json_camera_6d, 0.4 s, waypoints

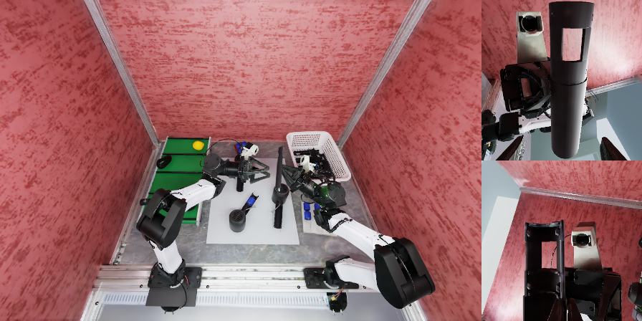R 153 27 706, -79 -60 10, -19 39 90, 2. L 90 40 696, 97 7 -23, -17 -46 -87, 56. Camera 893, 1 -63 -78
{"right": {"position": [0.153, 0.027, 0.706], "rotation": [0.578, -0.694, 0.428, -0.191, 0.395, 0.899], "gripper": 0.002}, "left": {"position": [0.090, 0.040, 0.696], "rotation": [0.164, -0.883, 0.440, -0.174, -0.465, -0.868], "gripper": 0.056}}

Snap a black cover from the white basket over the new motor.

{"right": {"position": [0.154, 0.026, 0.706], "rotation": [0.588, -0.688, 0.425, -0.192, 0.392, 0.900], "gripper": 0.000}, "left": {"position": [0.089, 0.040, 0.695], "rotation": [0.165, -0.882, 0.441, -0.173, -0.466, -0.868], "gripper": 0.056}}
